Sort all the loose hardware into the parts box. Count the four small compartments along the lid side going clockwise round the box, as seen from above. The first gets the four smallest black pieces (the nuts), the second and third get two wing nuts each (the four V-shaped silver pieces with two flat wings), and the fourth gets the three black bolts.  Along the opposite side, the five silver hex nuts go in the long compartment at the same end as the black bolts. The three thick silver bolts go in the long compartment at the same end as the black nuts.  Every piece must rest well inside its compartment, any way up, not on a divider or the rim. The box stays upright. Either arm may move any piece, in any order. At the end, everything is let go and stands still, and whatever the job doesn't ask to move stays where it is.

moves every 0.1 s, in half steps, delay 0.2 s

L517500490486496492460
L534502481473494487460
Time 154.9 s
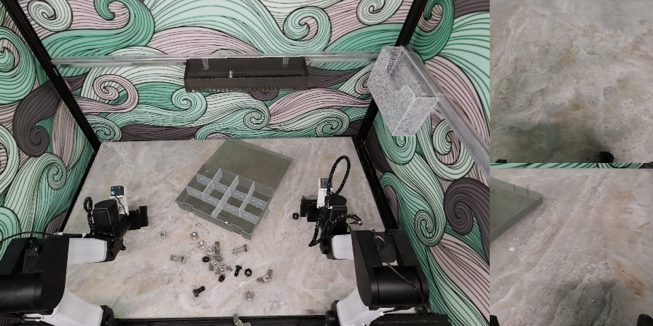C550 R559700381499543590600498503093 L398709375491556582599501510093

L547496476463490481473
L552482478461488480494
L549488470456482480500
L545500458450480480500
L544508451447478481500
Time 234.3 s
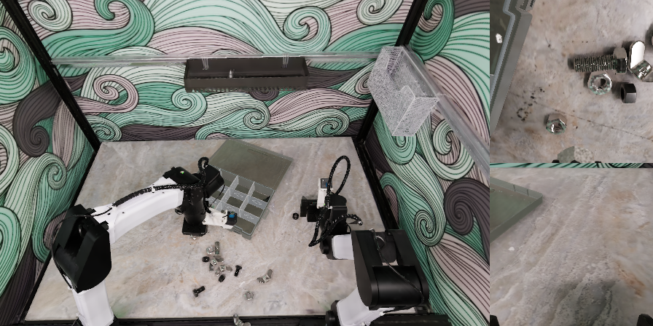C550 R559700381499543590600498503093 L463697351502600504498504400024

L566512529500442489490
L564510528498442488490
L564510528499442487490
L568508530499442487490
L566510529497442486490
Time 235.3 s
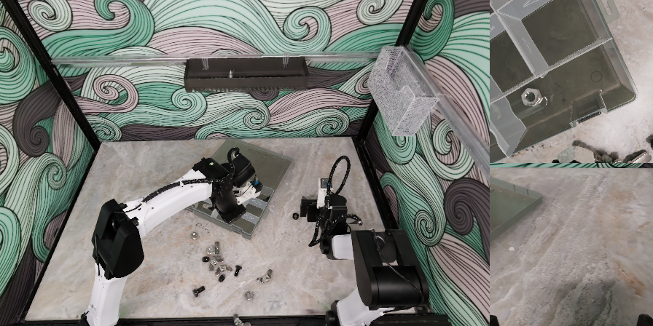C550 R559700381499543590600498503093 L487693359512598514558505419024

L551538523494452487490
L534556516494464493490
L524570514492476499490
L517576511492486503490
L511578509491492505490
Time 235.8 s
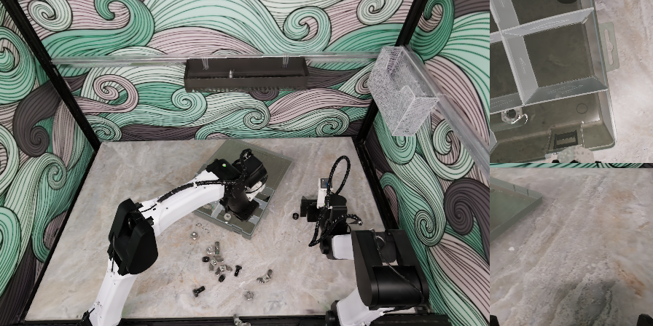C550 R559700381499543590600498503093 L494696361513598515577499436024

L510572508493494506490
L510562508494496504490
L510548508497496503490
L508546507497498503490
L510542508
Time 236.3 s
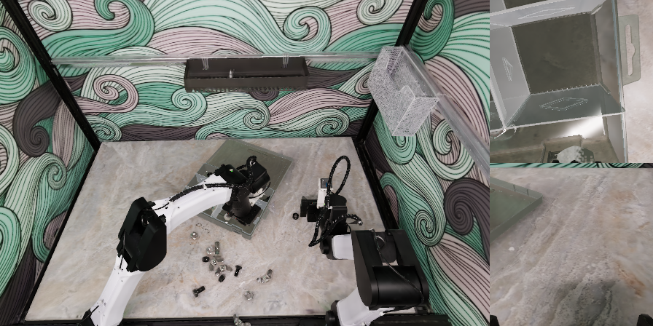C550 R559700381499543590600498503093 L495705361509599510580499440024

L508544507497498503490
L508546507
L508548507496498505490
L508544507
L508538507
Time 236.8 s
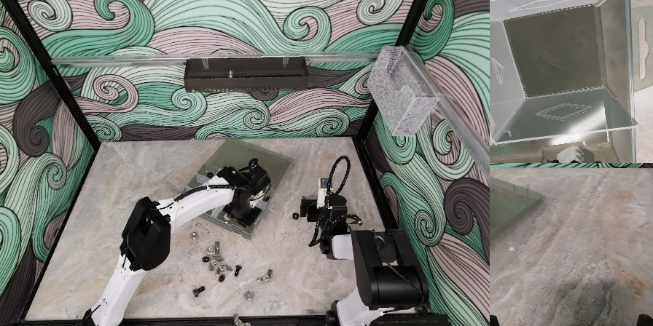C550 R559700381499543590600498503093 L494709360507599509580500440024

L507530505
L509526506
L508526507
L508526507
L508526507
L506524507498498499514
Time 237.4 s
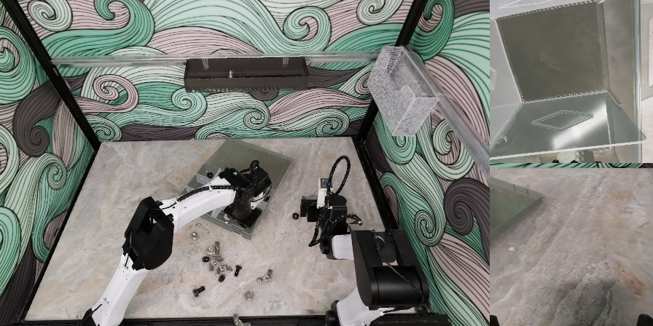C550 R559700381499543590600498503093 L494711360506600508580500440024

L507512505500498500506
L505502504501500498505
L503498503
hold
hold
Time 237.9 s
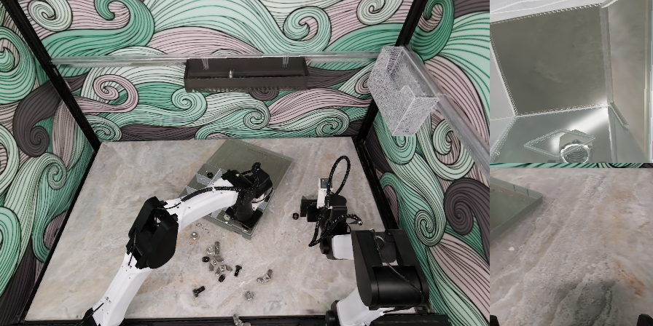C550 R559700381499543590600498503093 L495714361505600508580500441030

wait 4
L502458501505500493500
L505416504512500486500
L506388490510496485517
L510364476509494484517
L508392447505490489510
L508432421499490493500
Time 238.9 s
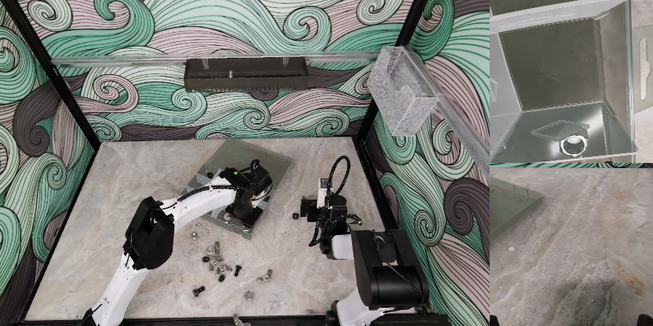C550 R559700381499543590600498503093 L496708362509599510581499441042

L500474403494488498500
L496500399492486499500
L500504409494484498500
L505498418497482492500
L510492422499482491500
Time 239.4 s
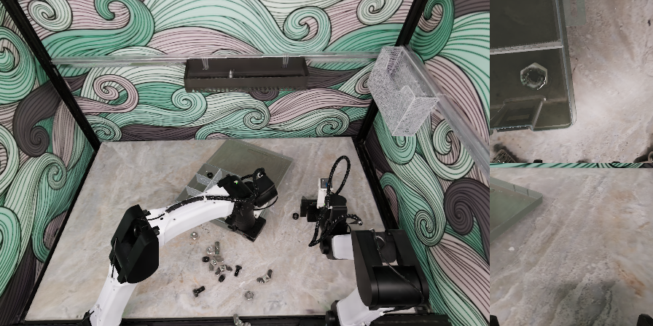C550 R559700381499543590600498503093 L497702345508599508583497444047

L511492420499482491500
L511496420497482490500
L508500417497482492500
L506500422497484492500
L505496433497484492500
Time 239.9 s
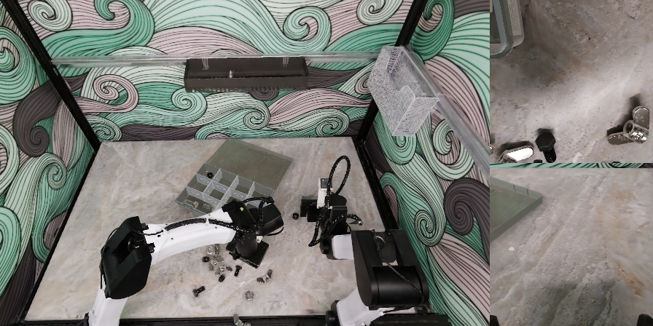C550 R559700381499543590600498503093 L498706327507600505587496450047

L507492447499486493500
L505488467499488493500
L500488472500490494500
L498488473500490494500
L496488472500492496500
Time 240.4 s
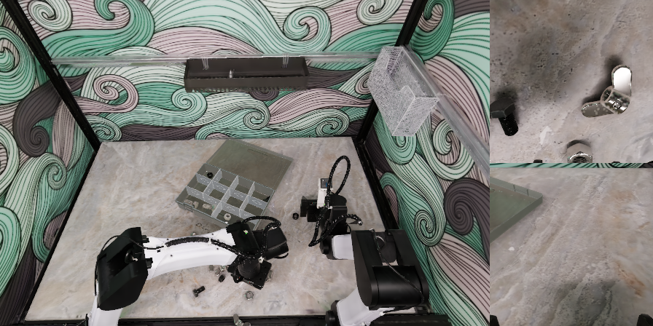C550 R559700381499543590600498503093 L500709316508600504589495456047

L498486473500494496500
L498486478500494496500
L496486479500494496500
L496486479500494496500
L494486478
